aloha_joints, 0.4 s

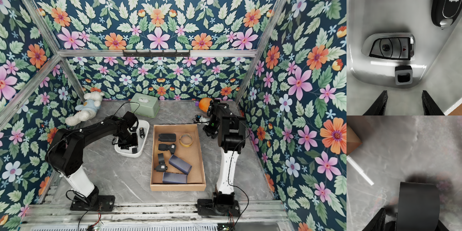R joints -2 128 98 -57 -2 -62, 434 -315 13, 4 4 -100, 86 -50 1, 55. L joints -25 99 66 -53 7 -37, 283 157 57, 3 -14 -99, 21 -97 14, 50. Camera -157 -83 882, 64 1 -77, 3 -100 1
[-0.432, 1.722, 1.153, -0.921, 0.114, -0.644, 0.54, -0.031, 2.229, 1.705, -0.998, -0.041, -1.081, 0.59]

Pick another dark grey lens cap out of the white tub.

[-0.432, 1.722, 1.153, -0.919, 0.114, -0.644, 0.54, -0.017, 2.152, 1.803, -1.182, -0.059, -1.084, 0.59]
